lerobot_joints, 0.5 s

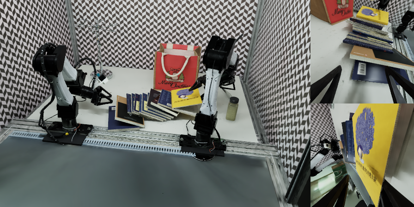R joints -20 94 60 -81 -47 -34, 226 -256 118, -4 78 -62, 3 -62 -79, 60. L joints 6 68 15 -13 66 52, 190 170 72, 26 -89 -37, -91 -35 21, 93. Camera -891 -226 733, 84 13 -52, 15 -99 1
{"right_j1.pos": -20.5, "right_j2.pos": 94.5, "right_j3.pos": 60.0, "right_j4.pos": -81.1, "right_j5.pos": -46.6, "right_j6.pos": -34.0, "right_grip.pos": 64, "left_j1.pos": 5.9, "left_j2.pos": 67.8, "left_j3.pos": 15.2, "left_j4.pos": -13.4, "left_j5.pos": 66.1, "left_j6.pos": 52.1, "left_grip.pos": 99}

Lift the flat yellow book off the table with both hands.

{"right_j1.pos": -19.9, "right_j2.pos": 98.1, "right_j3.pos": 52.5, "right_j4.pos": -65.7, "right_j5.pos": -46.3, "right_j6.pos": -33.1, "right_grip.pos": 73, "left_j1.pos": 6.9, "left_j2.pos": 72.6, "left_j3.pos": 10.3, "left_j4.pos": -11.0, "left_j5.pos": 68.5, "left_j6.pos": 72.6, "left_grip.pos": 100}
